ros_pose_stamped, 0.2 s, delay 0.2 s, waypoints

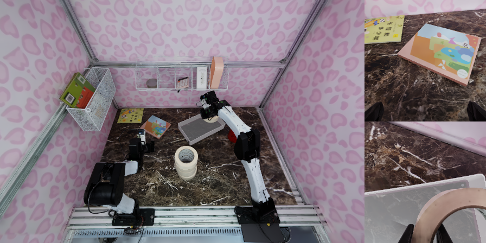R 571 -92 109, 51 18 -84, 34 -94 0, 24. L 398 292 74, 89 -1 -46, -4 -100 -6, 92. Camera -106 63 879, 63 0 -78, -1 -100 -1
right_pose: {position: {x: 0.5714, y: -0.0919, z: 0.1088}, orientation: {x: -0.945, y: -0.165, z: -0.277, w: 0.047}}
right_gripper: {position: 0.0242}
left_pose: {position: {x: 0.3982, y: 0.2922, z: 0.0737}, orientation: {x: -0.854, y: 0.033, z: -0.518, w: 0.014}}
left_gripper: {position: 0.0922}

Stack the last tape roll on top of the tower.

right_pose: {position: {x: 0.5615, y: -0.0868, z: 0.1188}, orientation: {x: -0.944, y: -0.171, z: -0.277, w: 0.051}}
right_gripper: {position: 0.0202}
left_pose: {position: {x: 0.3983, y: 0.2921, z: 0.0739}, orientation: {x: -0.854, y: 0.033, z: -0.519, w: 0.014}}
